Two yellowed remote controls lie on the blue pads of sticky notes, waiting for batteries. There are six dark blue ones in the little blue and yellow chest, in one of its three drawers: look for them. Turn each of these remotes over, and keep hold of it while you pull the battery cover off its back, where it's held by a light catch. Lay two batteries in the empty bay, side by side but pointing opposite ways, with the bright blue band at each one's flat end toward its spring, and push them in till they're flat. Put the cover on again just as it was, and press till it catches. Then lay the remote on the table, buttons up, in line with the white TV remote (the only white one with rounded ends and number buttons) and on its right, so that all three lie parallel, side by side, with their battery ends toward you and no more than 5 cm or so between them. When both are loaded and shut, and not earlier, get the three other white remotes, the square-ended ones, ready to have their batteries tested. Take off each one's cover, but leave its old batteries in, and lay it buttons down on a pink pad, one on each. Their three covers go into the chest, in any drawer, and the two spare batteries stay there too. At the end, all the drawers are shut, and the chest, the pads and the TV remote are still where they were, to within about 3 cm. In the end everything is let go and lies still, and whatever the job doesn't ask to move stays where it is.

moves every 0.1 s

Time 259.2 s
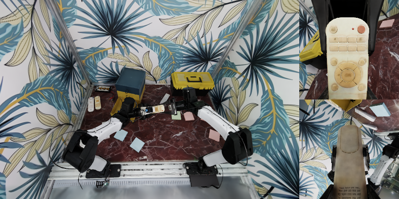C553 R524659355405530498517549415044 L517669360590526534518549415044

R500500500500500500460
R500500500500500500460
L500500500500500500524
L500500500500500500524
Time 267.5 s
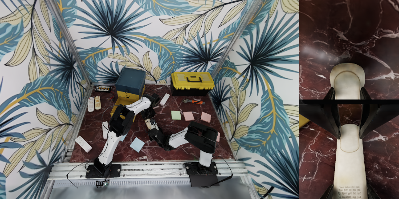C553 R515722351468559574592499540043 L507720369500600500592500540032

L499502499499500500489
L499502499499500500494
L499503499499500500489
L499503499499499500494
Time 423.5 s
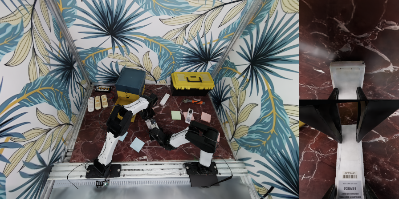C553 R515722352466559573590498543040 L508719367511599500590490543024

L510486510514499472500
L501486501507499484500
L492487494501498495500
L488482489494499510500
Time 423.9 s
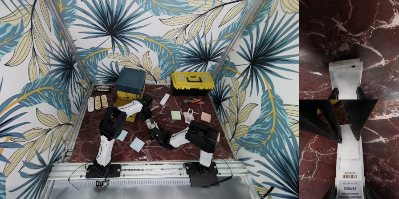C553 R515722352466559573590498544040 L508718367525597506587475543024

L483478484488500520500
R502496500 L486474487487500525500
R504491500 L489480489487501526500
R502487501 L497482493492501518500
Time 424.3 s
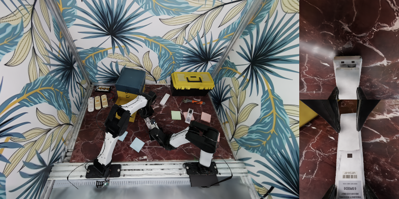C553 R515722351466560572590498544040 L507714368508600497590494544024

R501484502501501502490 L504480499496501509500
R499485503502502503490 L501481499499500505500
R497486504502502503490 L500482499
R497486504502501504490 L498486496
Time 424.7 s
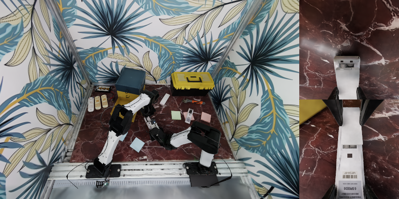C553 R516721351467562572590497544040 L508712369503600494590500544024

R497486504503501504490 L499488496
R497486504503501504490 L501488498
R497486504503501504490 L501488498
R497487504503501504490 L501489499
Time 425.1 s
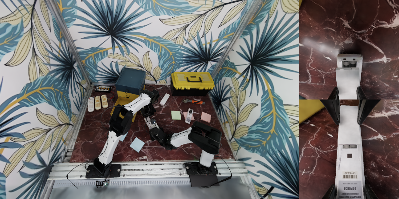C553 R517721350468562571590496544040 L508711368502600493590501544024

R496489504503501504490 L500492500
R496489505503501504490 L500493501
R495489505503501504490 L500494501
R495489505503501504490 L500496501
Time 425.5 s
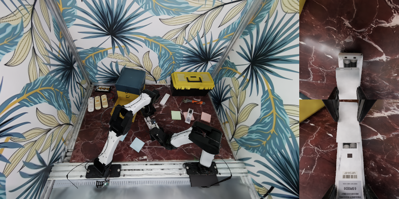C553 R517721350468563571590496544040 L508710368501600494590502544024

R495490505503501504490 L500497501
R495490505503501504490 L500497500
R495490505503501504490 L500497500
R495490504503501504490 L500497500
R496492504502501504490 L500497500
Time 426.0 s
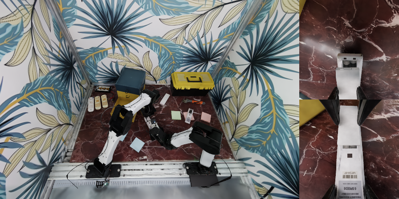C553 R516720351467561572590497544040 L508710368501600494590502544024

R497494503502501503490 L500497500
R498496503 L500497500
R499498502 L500498500
hold
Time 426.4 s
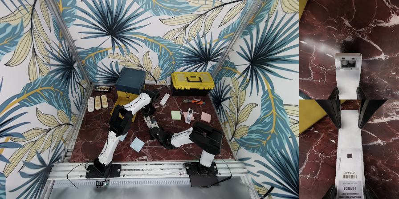C553 R515719351466560573590499544040 L508709368501600494590501544024

hold
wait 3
L493482500502499502500
L486463500503498504500
L468448508511494507500
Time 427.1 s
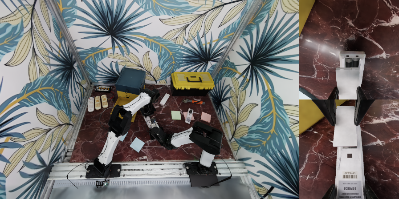C553 R516719351466559573590499543040 L506705368500600496590502544024

L455439517518490510500
R506498497497500495490 L440443525525484512500
R512495494495500491490 L431454532527479513500
R513473494496501491490 L428476536527474513500
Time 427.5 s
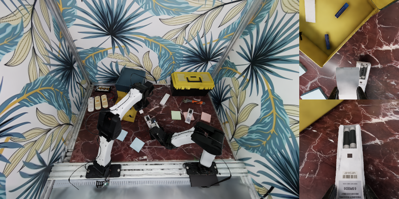C553 R517717351468562572590497543040 L490687373490598519582497557024

R513453496498501492490 L430489543528472512500
R537457506500509493490 L438516542523474512500
R563471513501516492490 L446534541518478510500
R585495515499522490490 L465550532508487508500
